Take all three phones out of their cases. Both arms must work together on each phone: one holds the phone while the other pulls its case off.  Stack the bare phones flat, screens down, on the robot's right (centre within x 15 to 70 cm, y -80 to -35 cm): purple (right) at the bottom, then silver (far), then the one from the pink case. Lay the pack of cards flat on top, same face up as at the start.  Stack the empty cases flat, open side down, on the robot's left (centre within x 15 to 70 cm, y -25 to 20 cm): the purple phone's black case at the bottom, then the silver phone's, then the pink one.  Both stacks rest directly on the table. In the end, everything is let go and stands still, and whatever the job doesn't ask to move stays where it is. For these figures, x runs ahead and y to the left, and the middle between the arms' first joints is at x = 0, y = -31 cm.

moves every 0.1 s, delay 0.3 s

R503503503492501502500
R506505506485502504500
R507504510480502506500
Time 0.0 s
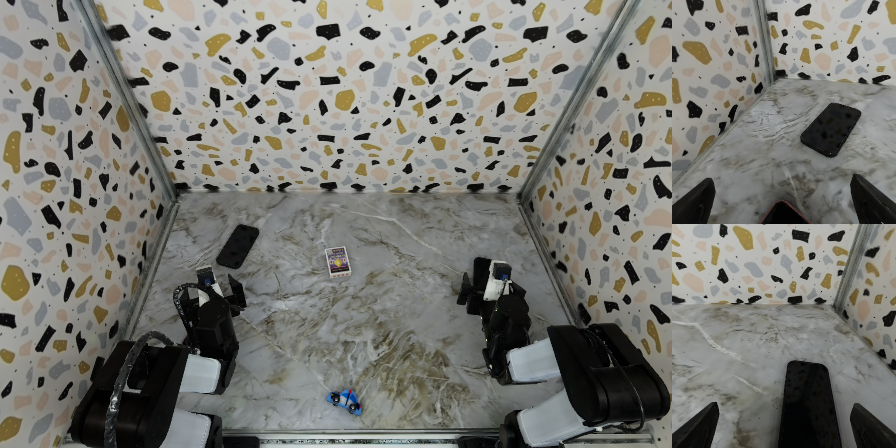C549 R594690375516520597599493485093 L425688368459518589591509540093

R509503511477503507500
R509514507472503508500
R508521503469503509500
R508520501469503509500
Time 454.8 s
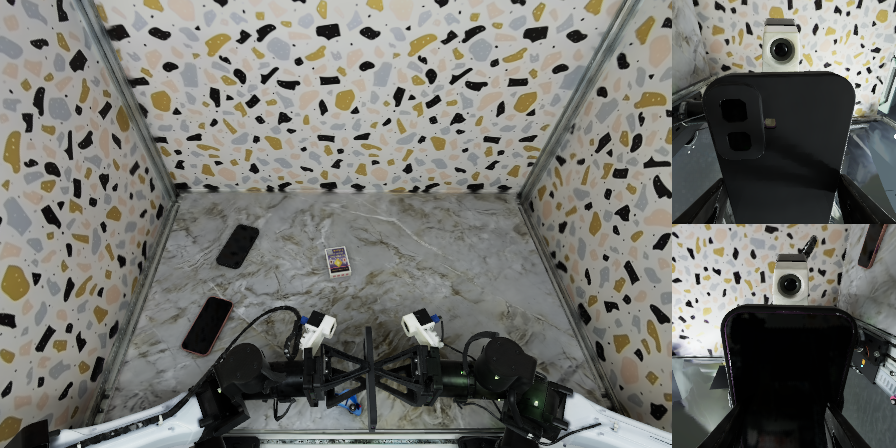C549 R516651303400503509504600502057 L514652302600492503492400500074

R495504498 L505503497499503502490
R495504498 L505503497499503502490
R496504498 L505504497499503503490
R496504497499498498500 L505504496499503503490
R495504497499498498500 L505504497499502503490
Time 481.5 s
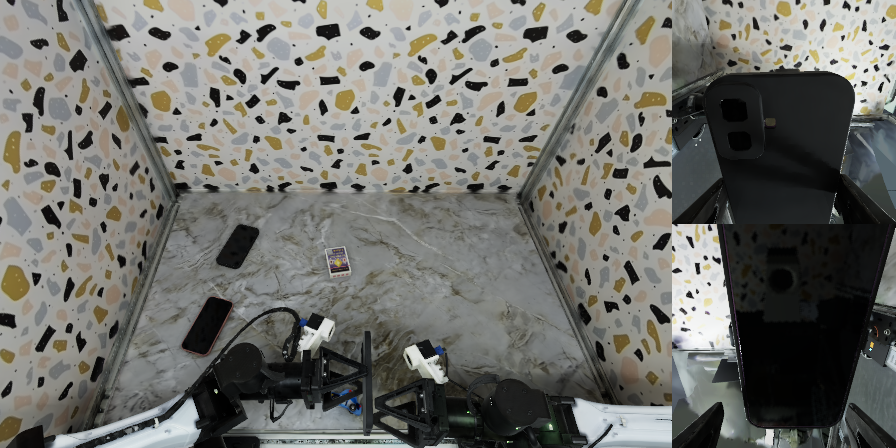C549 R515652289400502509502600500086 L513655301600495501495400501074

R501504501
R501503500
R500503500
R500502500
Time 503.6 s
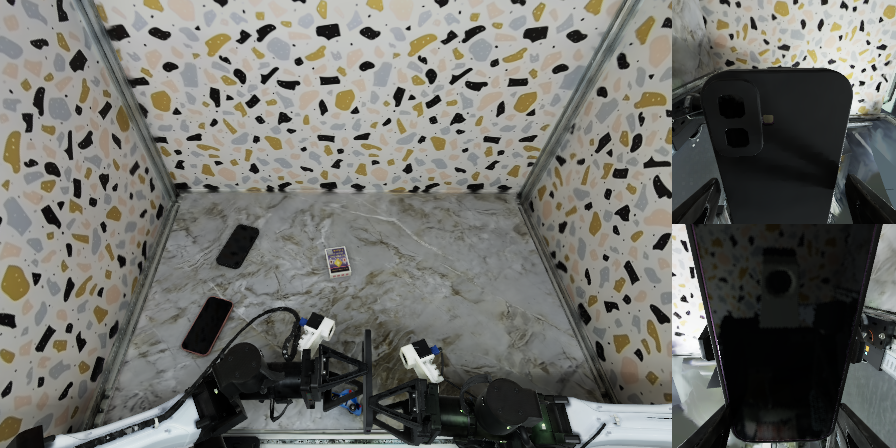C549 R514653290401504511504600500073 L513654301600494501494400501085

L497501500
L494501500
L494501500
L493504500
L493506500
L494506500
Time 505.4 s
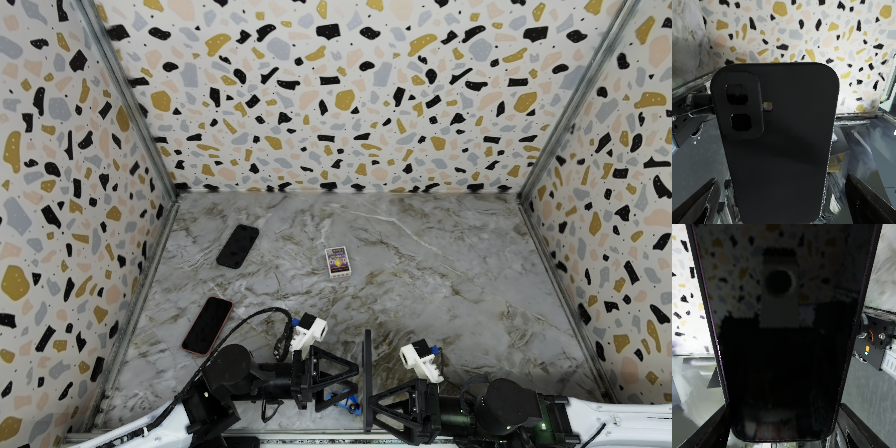C549 R514653290401504511504600500073 L510654301600494500494400501085

L499500486501504500460
L499500487501504500469
L499502485501504500488
L499501487501503499494
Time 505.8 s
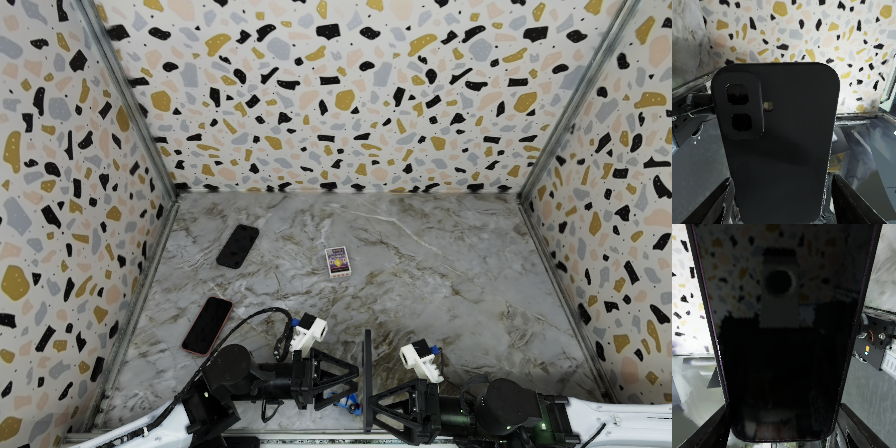C549 R514653290401504511504600500073 L510654300600494500494400501056

L499501485501504499500
L500501491
L500500493
L500499493501501499500
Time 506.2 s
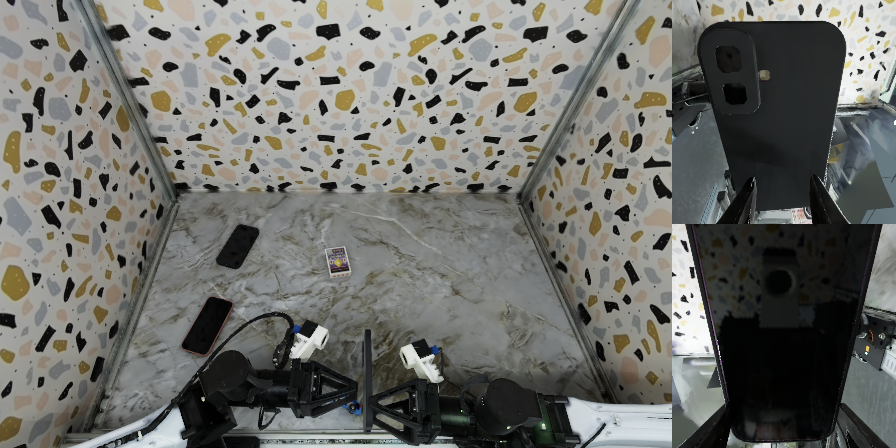C549 R514653290401504511504600500073 L509654295600493495493400501035

L499499491
L499500492501501499500
L499500493
L500500497
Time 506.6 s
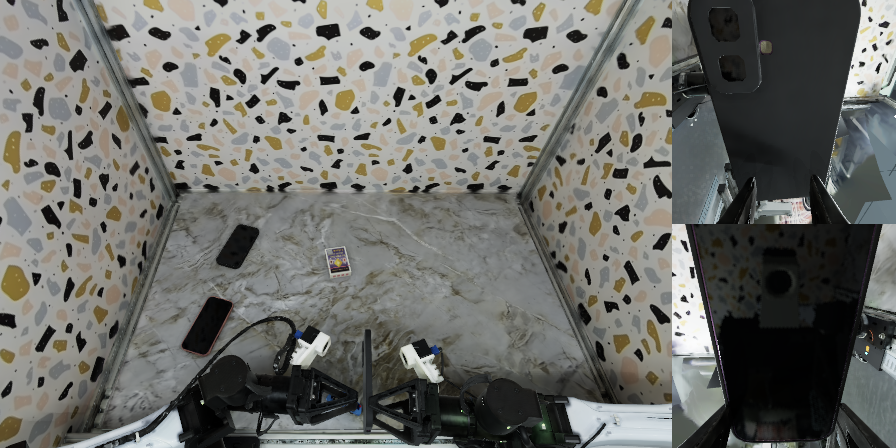C549 R514653290401504511504600500073 L509654292599493491493400501035

hold
hold
hold
hold
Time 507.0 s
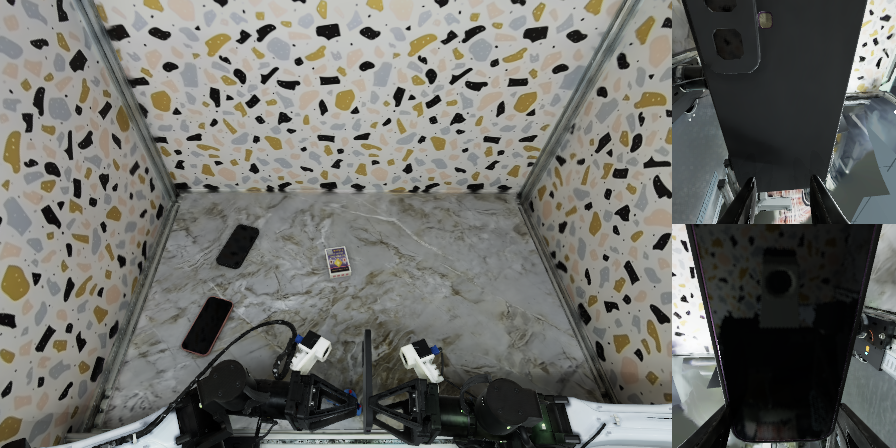C549 R514653290401504511504600500073 L509654290599492490492400501035

hold
hold
hold
hold
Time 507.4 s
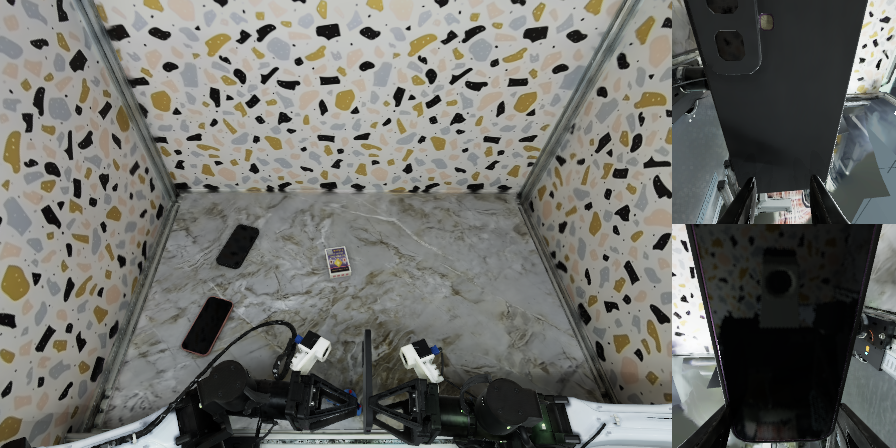C549 R514653290401504511504600500073 L509654290599492490492400501035

L502500499
L503500499
L504499499
L505499501
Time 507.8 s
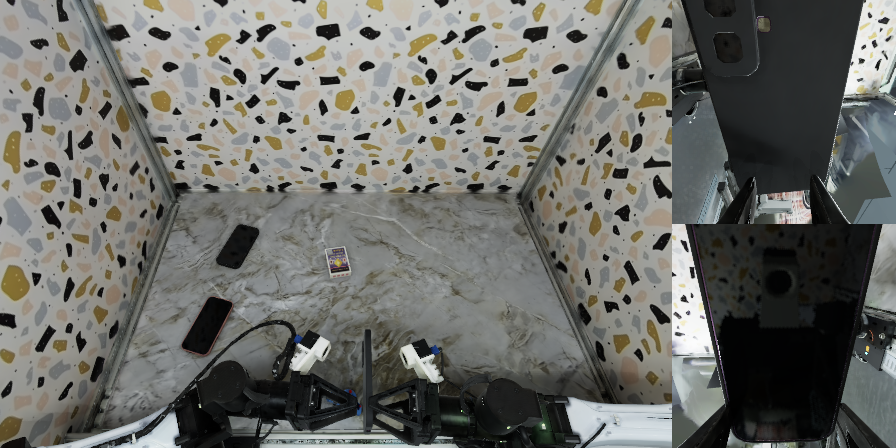C549 R514653290401504511504600499073 L509654290599492491492400500035

L506497501
L506494501
L504492500502500497500
L502489500502500496500
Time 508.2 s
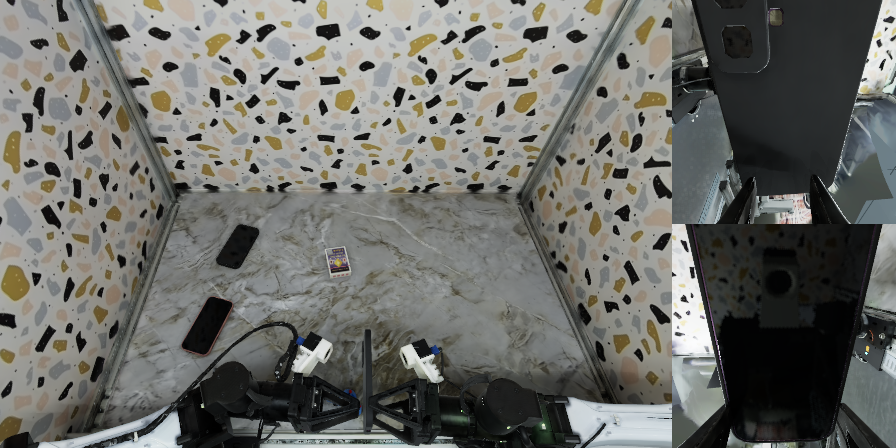C549 R514653290401504511504600499073 L510656290599494491494400501035

L501488500502500496500
L500488500502501496500
L500489500502501496500
L500489500502501496500
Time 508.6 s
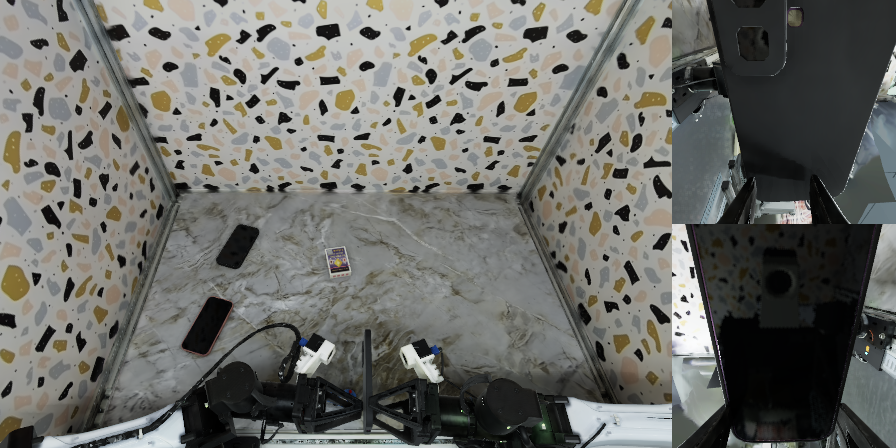C549 R514653290401504511504600499073 L511657290599496491496400501035

L501491500501501497500
L500493500
L500494500
L500495500
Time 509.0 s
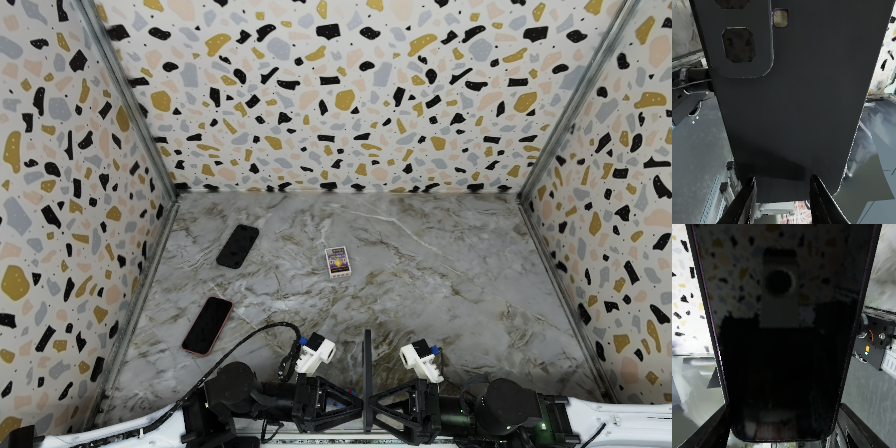C549 R514653290401504511504600499074 L511656290599494491494400500035

L500496500
L500498500
hold
hold
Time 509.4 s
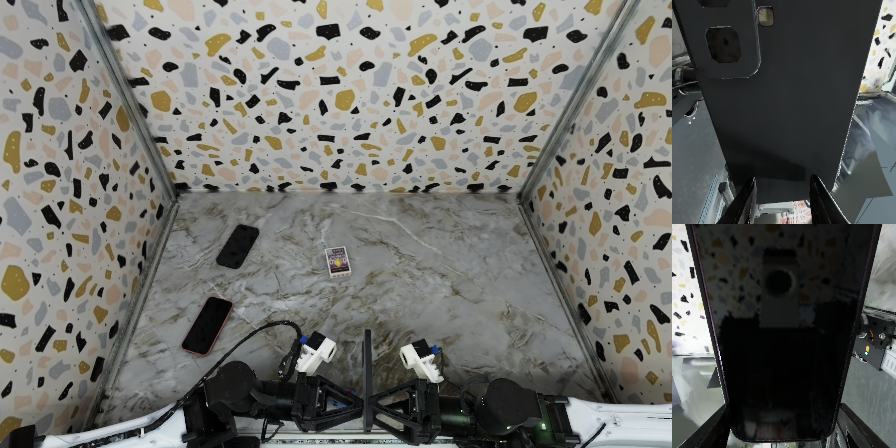C549 R514653290401504511504600499074 L511654290599492490492400500035

hold
R499500500 L501500500
R498500500 L502500500
L502500500
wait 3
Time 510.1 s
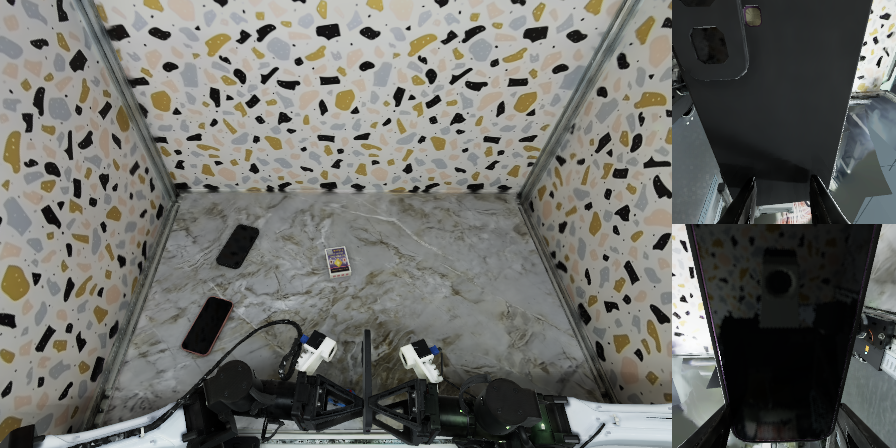C549 R513654290401504511504600499074 L512654290599492490492400499035

R498499500 L502501500
R498498500 L503500500
R498497500 L503500500
R498497500 L503500500
R498497500 L502500500
R498497500 L502501500
R498497500 L502500500
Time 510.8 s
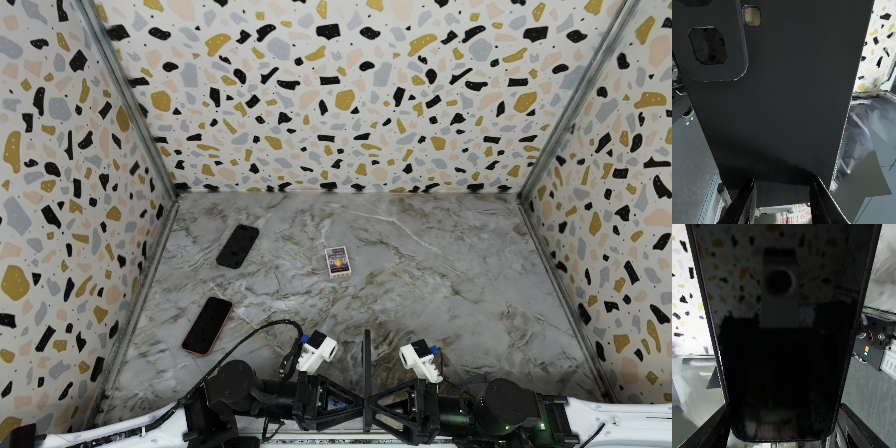C549 R513654290401504511504600499074 L512654290599492490492400500035

R498497500 L502500500
R498497500 L502500500
R498497500 L502500500
R498497500 L502501500
R498497501 L502501500
R498497500 L502500500
R498497500 L502500500
R498497500 L502500500
R497497501 L503500500
R496497500 L504500500
R496497500 L504500500
R496497500 L504500499
R496497501 L504500499
R496497500 L504500498
R496497500 L504500498
R496497499 L504500498
R496497499 L504500498
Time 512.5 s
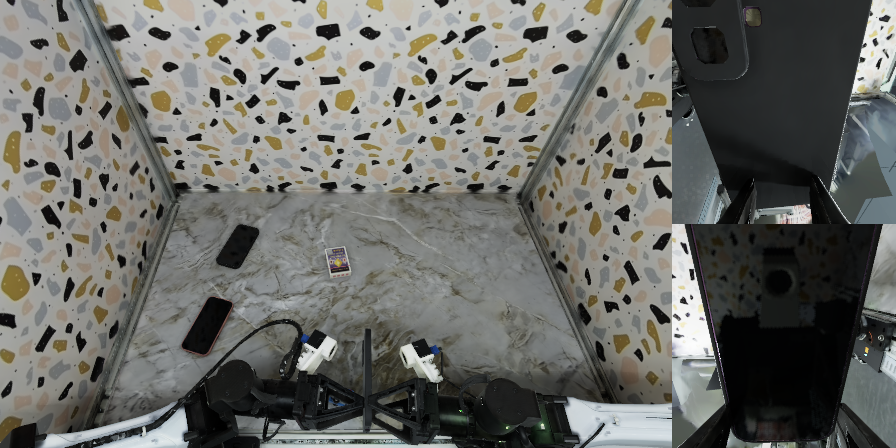C549 R513654291401504512504600499074 L512654291599492491492400500035

R496497499 L504500498
R496497499 L504500498
R496497499 L504500497
R496497499 L504500497
R496497499 L504500497
R496497499 L504500497
R495497499 L505500497
R494497499 L505500497
R494497499 L505500497
R494497499 L505500496
R494497499 L505500496
R494497498 L505500496
R494497497 L505500496
R494497497 L505500496
R494497498 L505500496
R494497498 L505500496
R494497498 L505500496
R494497497 L505500496
R494497497 L505500496
R494497497 L505500495
R494497497 L505500495
R493497498 L506500495
R493497498 L507500495
R493497498 L507500495
R493497496500497502490 L506500495
R492497496500497502490 L506500495
R492497496500497502490 L507500495
R492497496500497502490 L507500495
R492497496500497502490 L506500495
R492497496500497502490 L506500495
R492497496500497502490 L506500495
R492497496500497502490 L506500495
R492497496500497502490 L506500495
R492497496500497502490 L506500495
R492497496500497502490 L506500495
R492497496500497502490 L506500495
R491497496500497502490 L507500495
R491497496500497502490 L508500495
R491497496500497502490 L508500494
R491497496500497502490 L508500494
R491497496500497502490 L508500495
R491497496500497502490 L508500495
R491497496500497502490 L508500495
R491497496500497502490 L508500495
R491497496500497502490 L508500494
R491497496500497502490 L508500494
R491497496500497502490 L508500494
R491497496500497502490 L508500495
R491497496500497502490 L508500495
R491497496500497502490 L508500495
R491497496500497502490 L508500494
R490497497500497502490 L509500494
R489497497500497502490 L510500494
R489497496500497502490 L510500494
R489497496500497502490 L510500494
R489497496500497502490 L510500494
R489497496500497502490 L510500494
R489497497500497502490 L510500494
R489497497500497502490 L510500494
R489497496500497502490 L510500494
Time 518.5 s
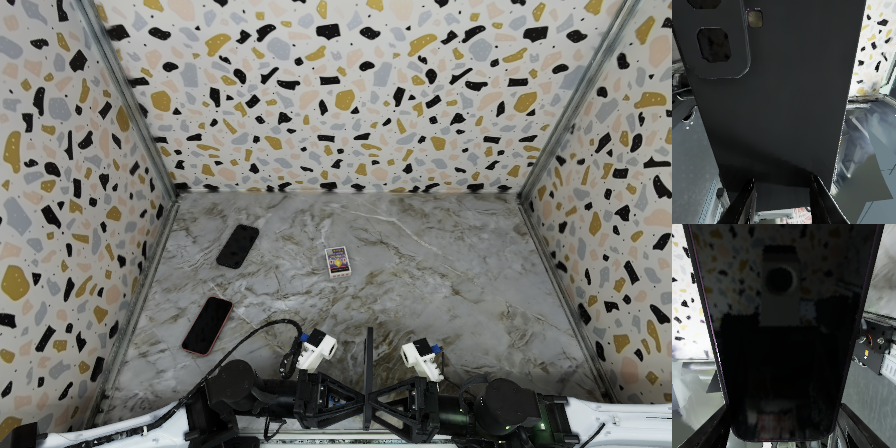C549 R514654292401504513504600499074 L512654291599491492491400499035

R489497496500497502490 L510500494
R489497496500497502490 L510500494
R489497497500497502490 L510500494
R489498497500497502490 L510500494
R489497496500497502490 L510500495
R489498496500497502490 L510500494
R489498496500497502490 L509500494
R490498496500497502490 L508500495
R491498497500497502490 L508500495
R492498497 L507500495
R492498496500497502490 L507501495
R491498496500497502490 L507501495
R491498496500497502490 L507501495
R492498496500497502490 L507501495
R492498496500497502490 L507501495
R492498496500497502490 L507501495
R492498496500497502490 L507501495
R492498496500497502490 L507501495
R492498496500497502490 L507501495
R492498496500497501490 L507501495
R491498496500497501490 L507501495
R491498496500497502490 L507501495
R491498496500497502490 L507501495
R493498496500497502490 L506501495
R494498496500497501490 L504501495
R494498496500497502490 L504501495
R494498496500497501490 L504501495
R494498496500497501490 L504501495
R494498496500497501490 L504501495
R494498496500497501490 L504501495
R494498496500497501490 L504501495
R494498496500497501490 L504501495
R494498496500497501490 L504501495
R494498496500497501490 L504501495
R494498496500497501490 L504501495
R494498496500497502490 L504501495
R494498496500497501490 L504501495
R494498496 L504501495
R495498496500497502490 L503501495
R496498496500497501490 L502501495
R496498496 L502501495
R496498496500497501490 L502501495
R496498496 L503502495
R496498496 L503501496
R496498496 L503501496
R496498496 L503501495
R496498496 L503502496
R496498496 L503502496
R496498496 L503501496
R496498496 L503501496
R496498496 L503501496
R496498496 L503501496
R496498496 L503501496
R496498496 L502501496
R497498496 L501502496
R497498496 L501502496
R497498496 L501502496
R497498496 L501502496
R497498496 L501502496
R497498496 L501502496
R497498496 L501502496
R497498496 L501502496
R497498496 L501502496
R497498496 L501502497
R497498496 L501502496
R497498496 L501502496
R497498496 L501502497
R497498496 L501502497
R498498496 L501502497
R499498496 L500502497
R498498496 L500502496
R498499496 L500502497
R498499496 L500502497
R498499496 L500502497
R498499496 L500502497
R498499496 L500502497
R498499496 L500502497
R498499496 L500502497
R498499496 L500502497
R498499496 L500502497
R498499496 L500502497
R498499496 L500502497
R498499496 L500502497
R499499496 L499502497
R500499496 L498503497
R500499496 L498503497
R500500496 L499503497
R500501497 L499504498
R500501497 L499504498
R500501497 L499504498
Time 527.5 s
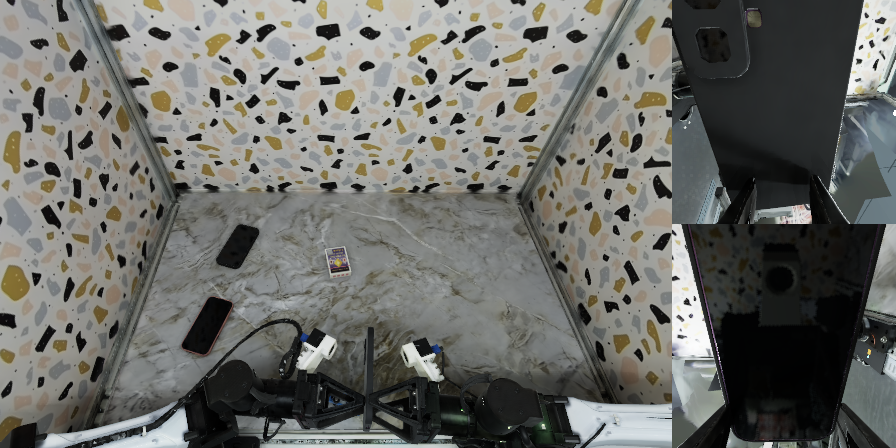C549 R514653291401503513503600500074 L512653291599491491490400499035

R500501498 L499504499
L500503500
L500503500
L500502500
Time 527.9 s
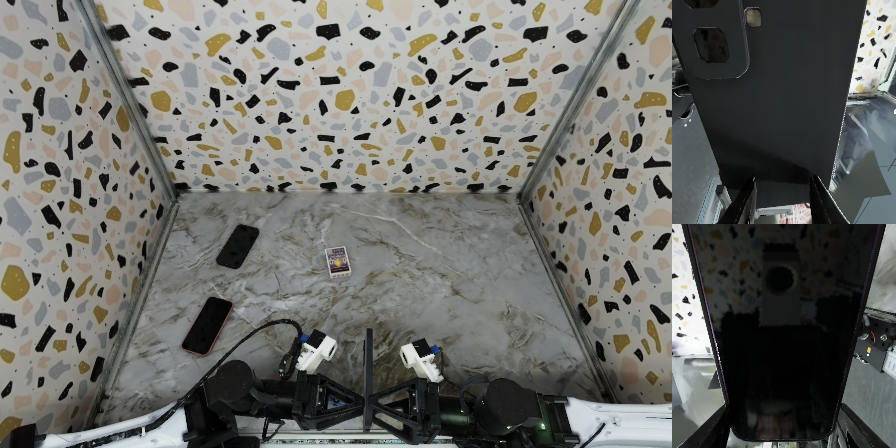C549 R513653291401504511503600499074 L512653290599491490491400499035

L500502501
L500502501
hold
hold
L497501501500499500540
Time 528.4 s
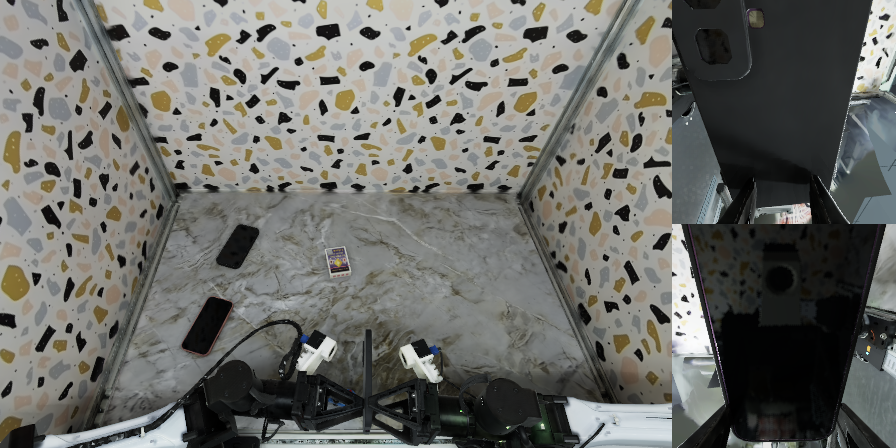C549 R513653290401504510504600499074 L512654290599492490492400500035

L494501501500499500540
L495503500500500501534
L497503501500500501514
L499504501500500501507
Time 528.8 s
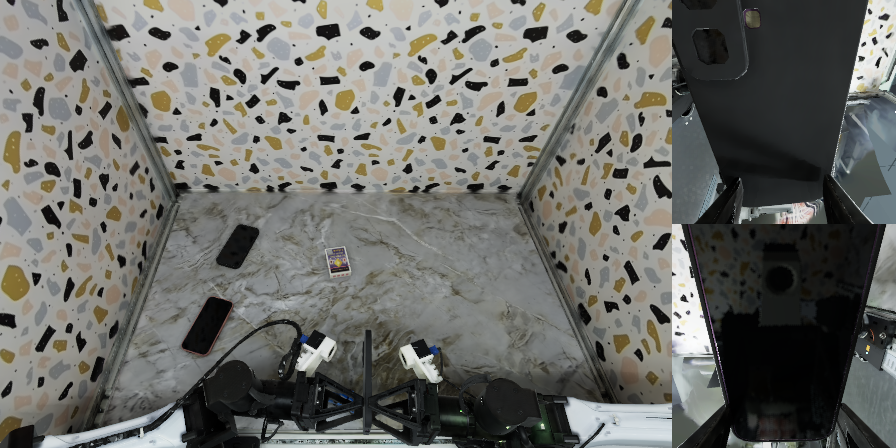C549 R513653290401504510504600499074 L511653290599491490491400500064

L499502500
hold
hold
hold
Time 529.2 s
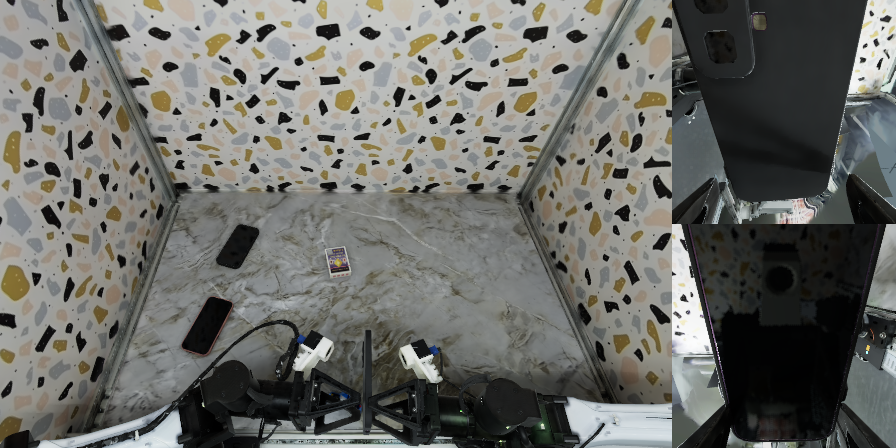C549 R513653290401504510504600499074 L510654290599493491493400500087

L500500504
L501500507
L502500509
L502499508
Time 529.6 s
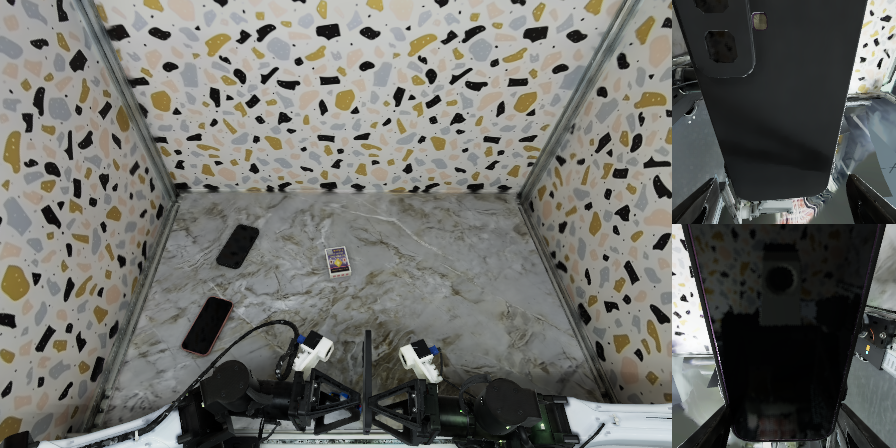C549 R513653290401504510504600499074 L510654290599493490493400500087

L502496505
L501494504
L501493504
L501492504
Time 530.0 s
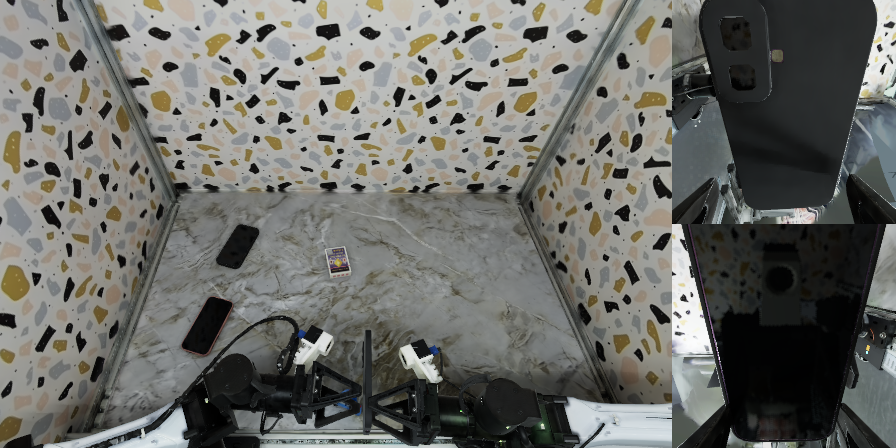C549 R513653290401504510504600499074 L511655294600495492495400500087

L501492502
L501492500
L501491499
L501492500
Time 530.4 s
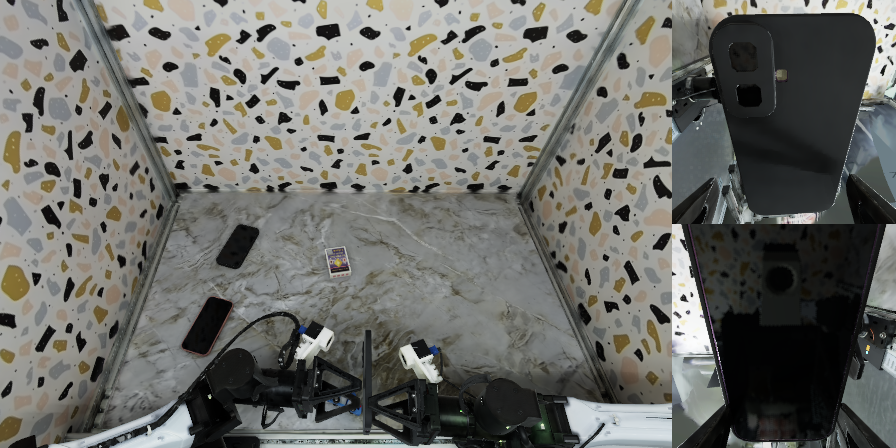C549 R513653290401504510504600499074 L511656296599495491495400500087

L501492500
L501492500
L501493500
L501494500
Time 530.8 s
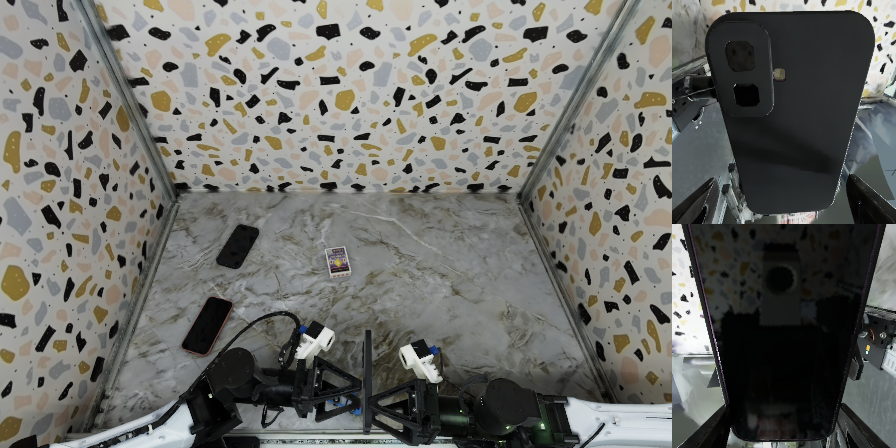C549 R513653290401504510504600499074 L511656295599494490494400500087

L500495500
L500497500
hold
hold
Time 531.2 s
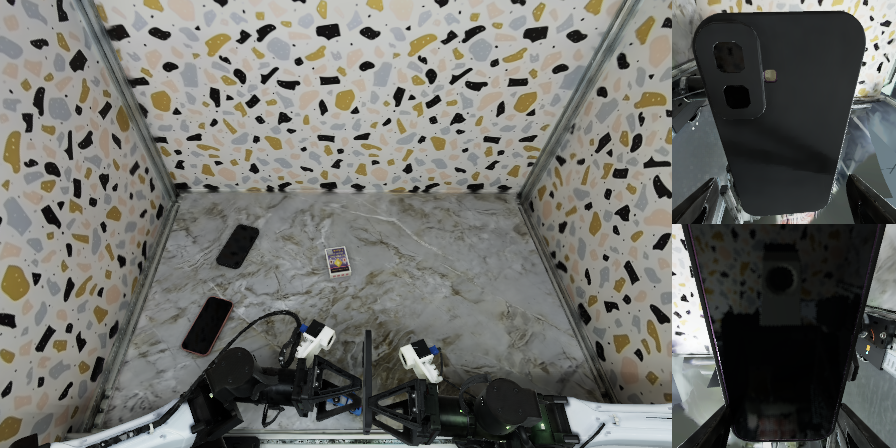C549 R513653290401504510504600499074 L511654295599493490493400500087

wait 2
L502500500
L504500499
L506500499
L507500500
L507499500
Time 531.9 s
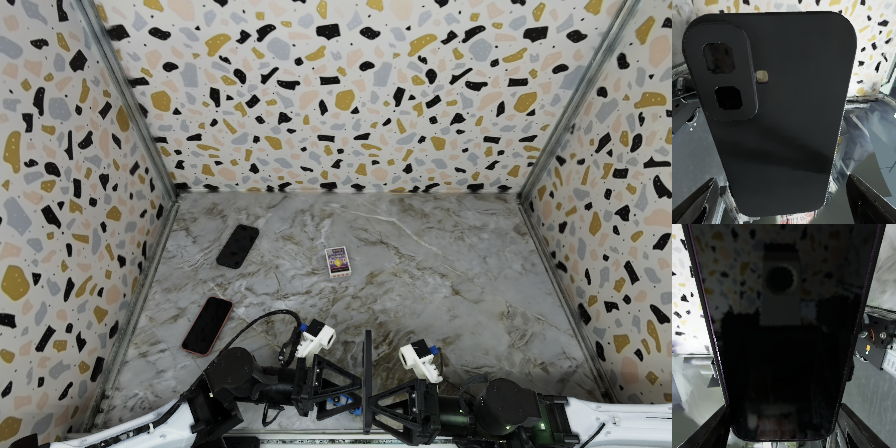C549 R513653290401504510504600499074 L511654296599492490492400500087

L507498501
L505497501
L503498502
L501498503
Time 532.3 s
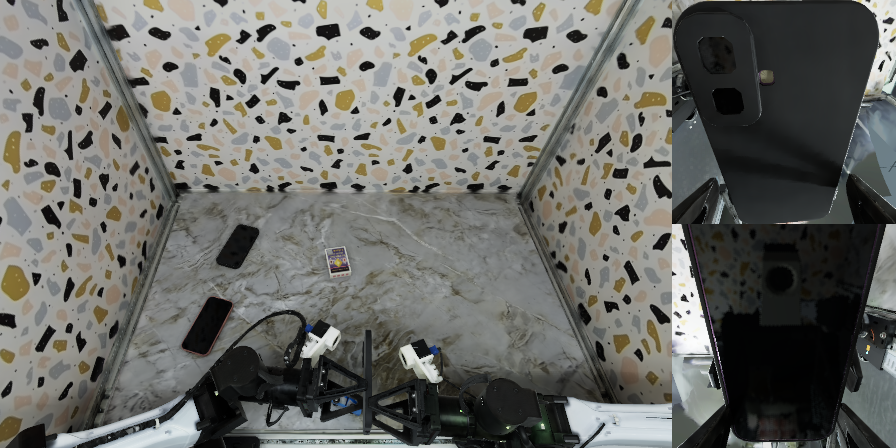C549 R513653290401504510504600499074 L513654295599493489493400501087

L500499502
hold
hold
hold
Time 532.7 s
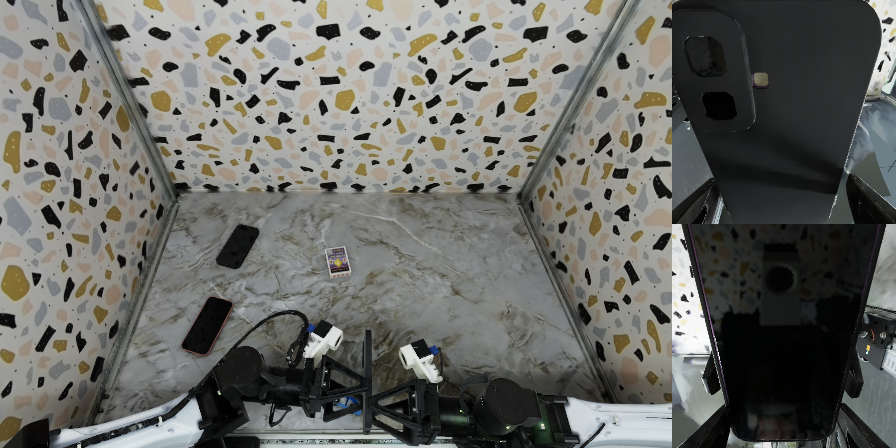C549 R513653290401504510504600499074 L514654295599493489493400500087

hold
hold
hold
hold
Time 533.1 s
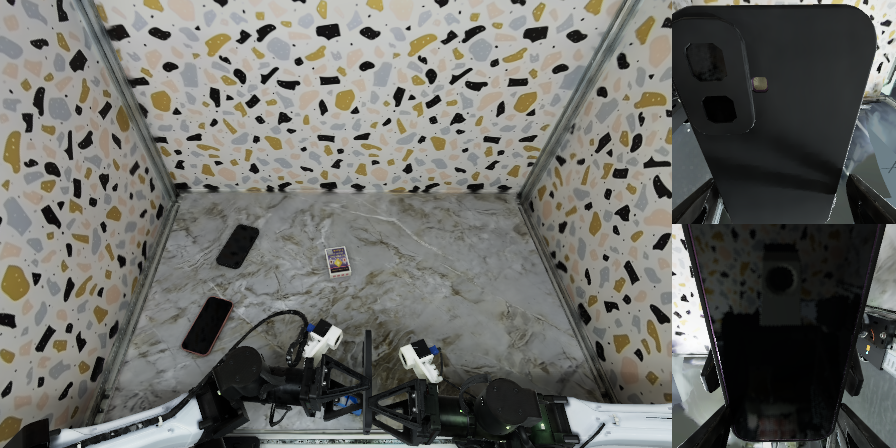C549 R513653290401504510504600499074 L514653295599492490492400500087

L500501499500500501467
L500501499500500501467
L500501500500500501481
L501502500499500501481
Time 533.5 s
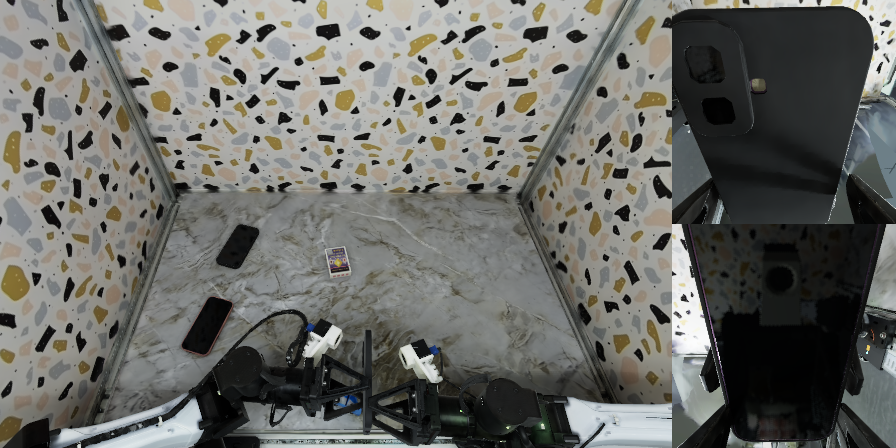C549 R513653290401504510504600499074 L514654295599492490492400500081

L501502500499500501481
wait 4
R500501500500500500514
R500501500500500500513
R500501500500500500510
R500503500 L500498500
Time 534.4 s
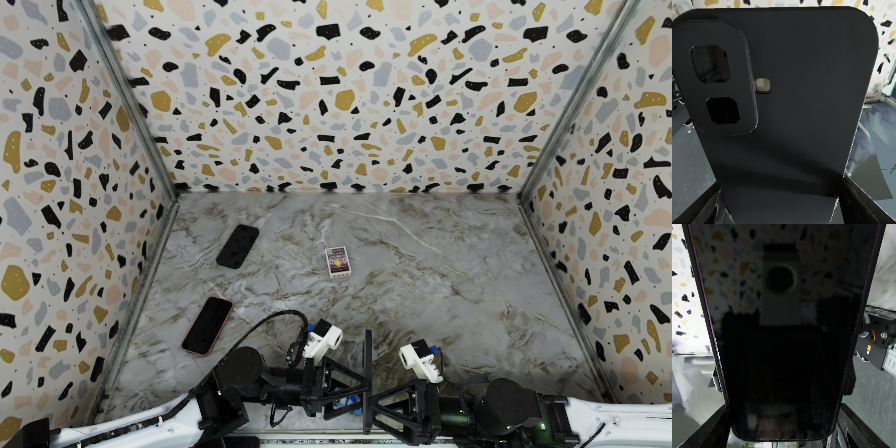C549 R513653290401503510503600499075 L514654295599493490493400500074

R500503500 L500498500
R500503500 L500498500
R500503500 L499497500
R500503500 L499497500
R500503500 L500497500
R500503500
R500503500
R500503500 L499497500
L499497500
L500498500
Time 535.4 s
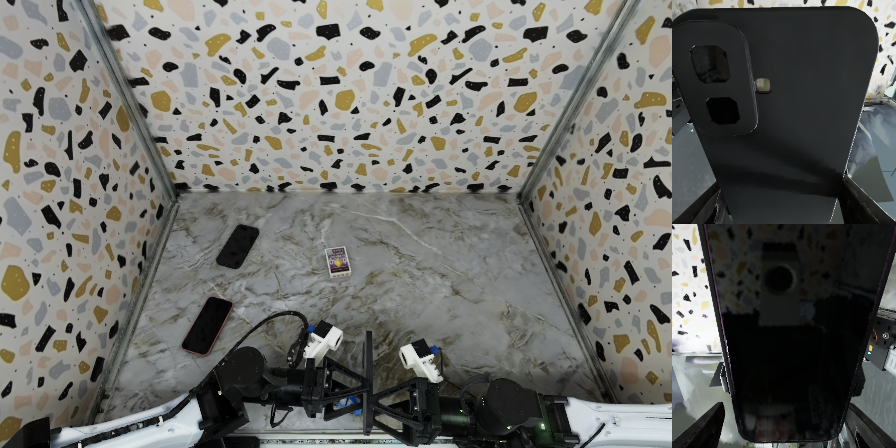C549 R513653290401503510503600500085 L515655295599494491494400501074

L500498500
L500498500
L500498500
L500498500
L500498500
R503501500 L500498500
R507501499 L500498500
R510501502 L500498500
R511503505
R507506512499500497500
R503513515499499494500
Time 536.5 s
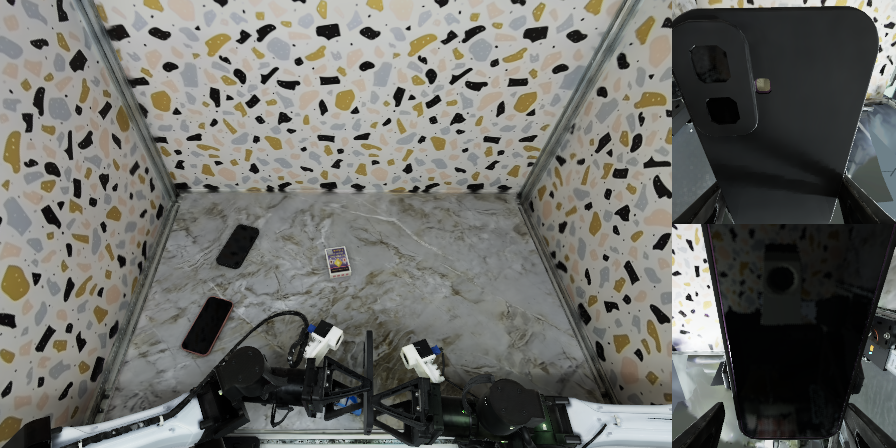C549 R515652290401501510501600500085 L515654295599494491494400501074

R500516515499498493500
R499516510498496493500
R499515505498495493500
R498513500498495494500
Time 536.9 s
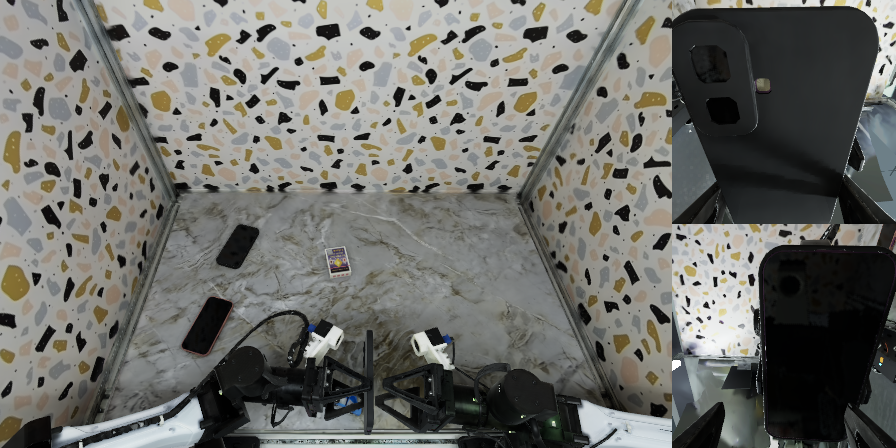C549 R518648296401496515496600501085 L515654295599493491493400501074

R498512500498495495500
R498511502499496495500
R499510505499497496500
R499508505499497496500
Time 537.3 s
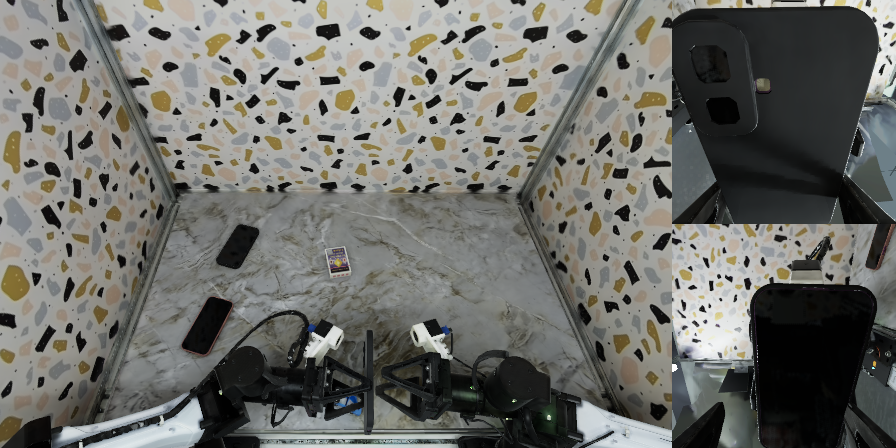C549 R518650299401498514498600500085 L515654295599493491493400501074

R499506503499497497500
R499505501499497498500
R499503498499498498500
R499503498
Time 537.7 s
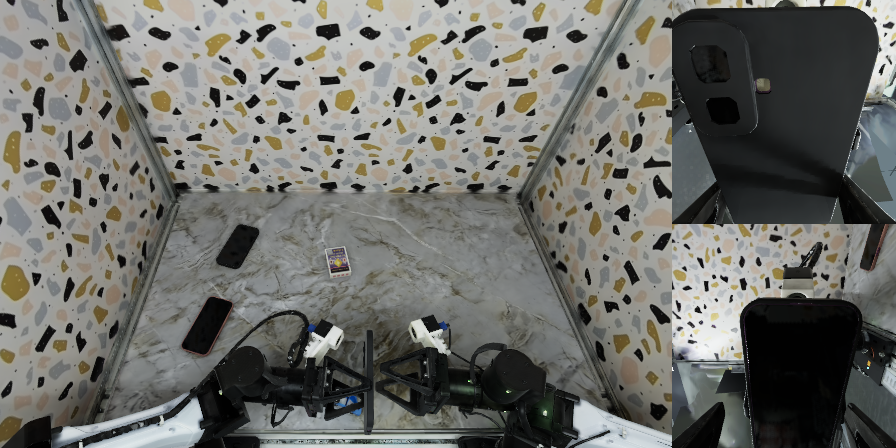C549 R518651302401500513500600500085 L515654295599493491493400501074

R499504498
R499504498
R499504498
R499504499
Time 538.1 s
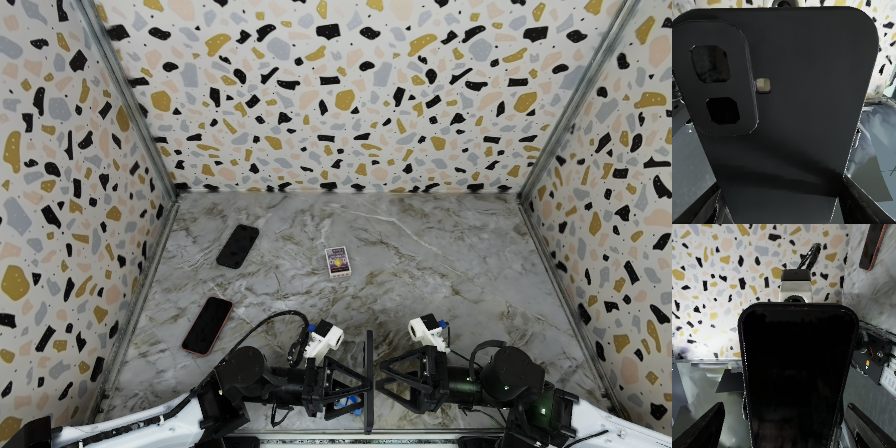C549 R518652302401501512501600500085 L515654295599493491493400501074

R499504499
R499503499
R500503500
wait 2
R500498499
R500497500
R500497500
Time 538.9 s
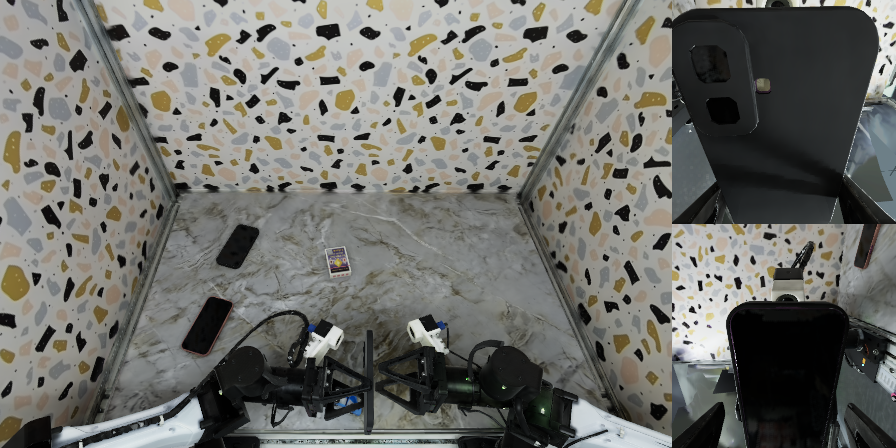C549 R518653302401503512503600499085 L515654295599493491493400501074

R500497501
R500496500
R498497501
R496497500
R495496501
R494494501
R494491501502500503500
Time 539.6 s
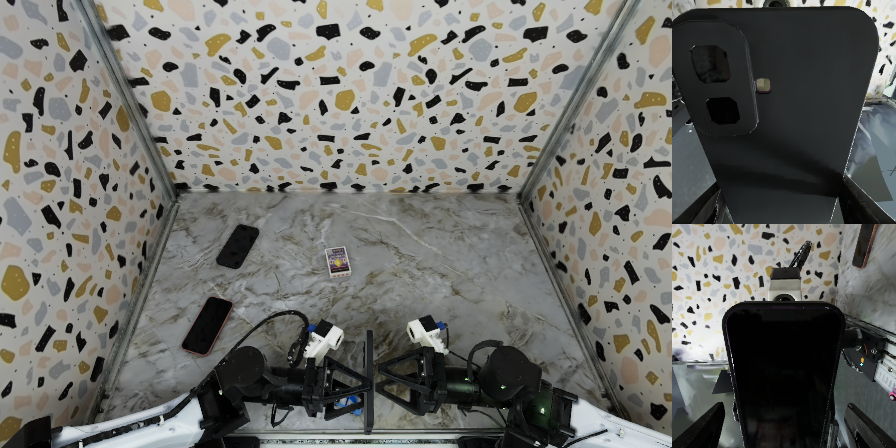C549 R518654302401504512504600498085 L515654295599493491493400501074

R494489501502500504500
R496489501502501504500
R497490501502501504500 L500502500
R498491501502501504500 L501503500
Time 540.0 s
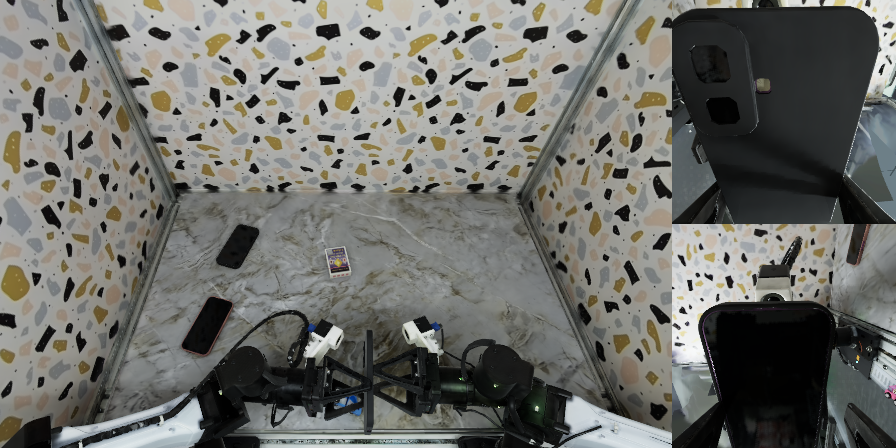C549 R516655302401506510506600497085 L515654295599493491493400500074

R498492501501501503500 L501504500
R498492501501501503500 L501504500
R498492501501501503500 L500503501
R499493501501501503500 L500503501
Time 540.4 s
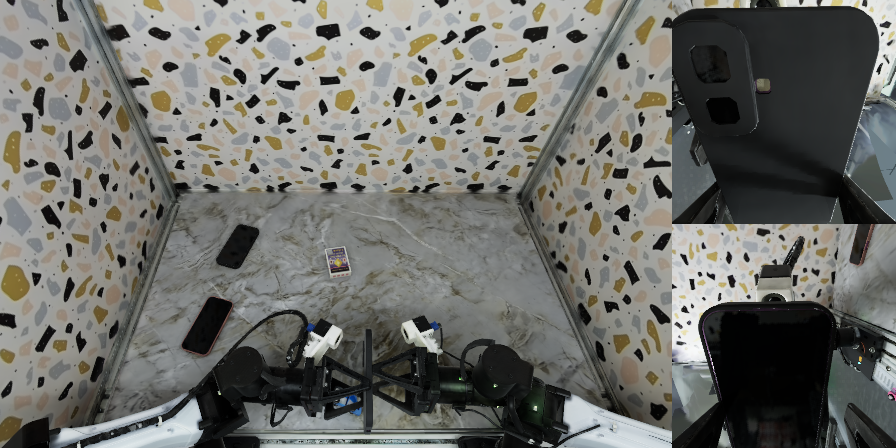C549 R516655302401505510505600498085 L514653295599492491492400500074

R499494501 L500503500
R500495501 L500503499
R500495501 L500503500
R500496502 L500504500
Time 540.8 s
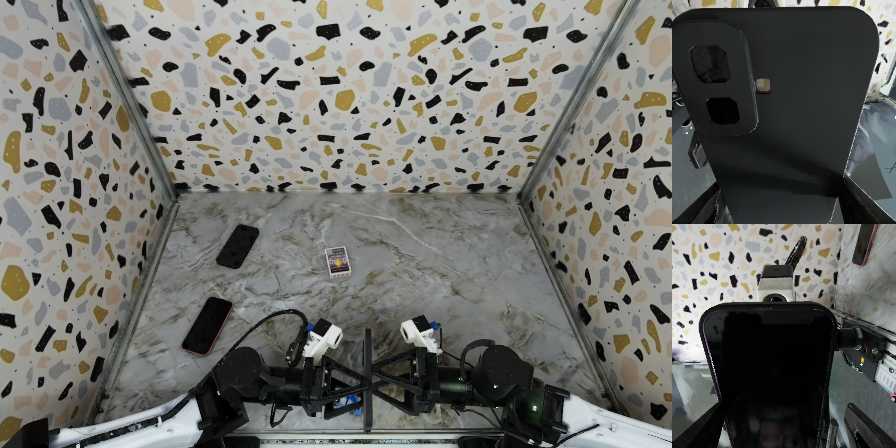C549 R515654302401504510504600498085 L514653295599492491491400499074

R500496501 L500504500
R501496501 L500504499
R501496501 L500504500
R501497501 L501504499
R500497501 L500504500
R500497500 L500504500
R500499500 L500502500
R501506500 L500494499
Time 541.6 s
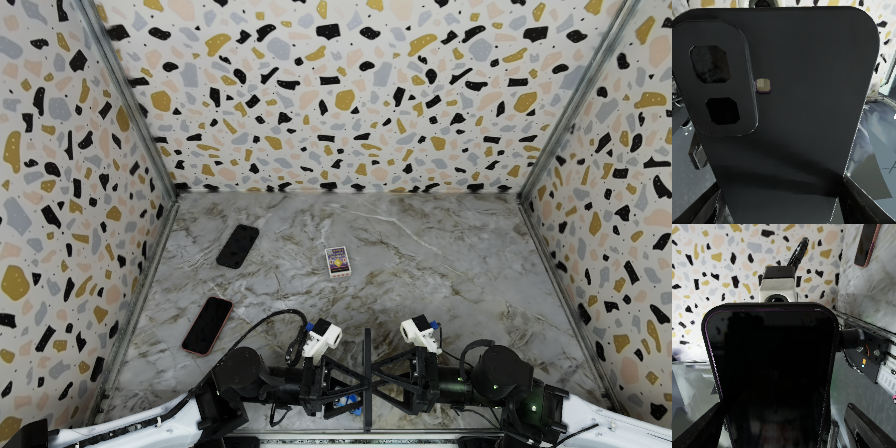C549 R515653302401503511503600499085 L514653295599492491491400499074

R501507499 L500491500502499497490
R500507498 L500491501502499497490
R500508498 L500491501502499497490
R500508499 L500492500502499497490
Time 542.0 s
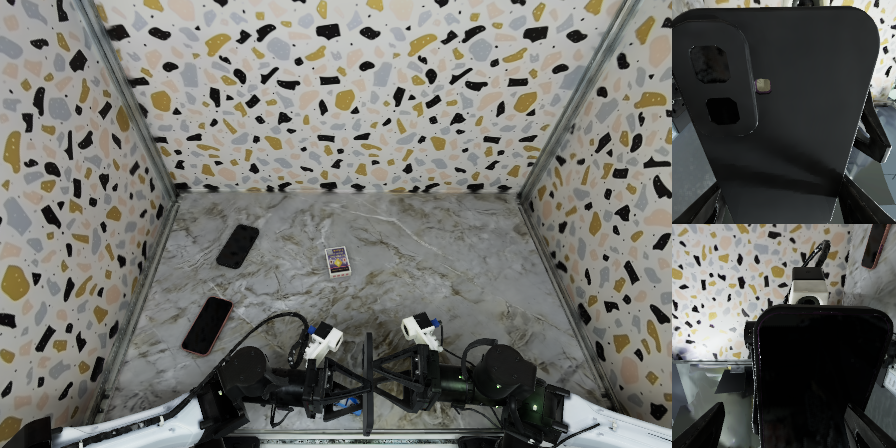C549 R515651302401501512501600499085 L515656295599496490496400502074

R500508499 L500492500502500497490
R500508499499499498470 L499492500502500497490
R500508500499499498470 L499492500502500497490
R500506500500499499483 L500493500
R500504499 L500496500
R500504499 L500496500
R501502500 L500496500
